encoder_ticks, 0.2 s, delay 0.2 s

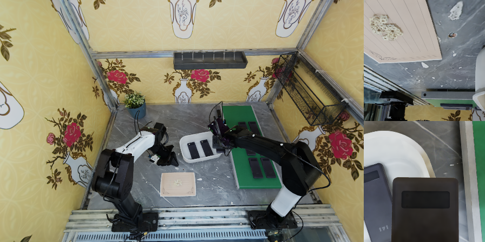R joints 36 101 72 -41 19 37, 350 -121 110, 46 -8 -88, -10 -99 4, 47. L joints -17 96 64 -60 38 -92, 234 121 111, -22 -57 -79, 96 -28 -6, 3. Camera -119 85 871, 64 0 -77, -2 -100 -2
2454,3193,2863,1582,2269,2470,47,1855,3144,2773,1365,2481,1000,3

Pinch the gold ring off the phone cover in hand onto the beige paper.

2356,3210,2884,1637,2205,2345,3,1858,3082,2672,1432,2420,1004,0
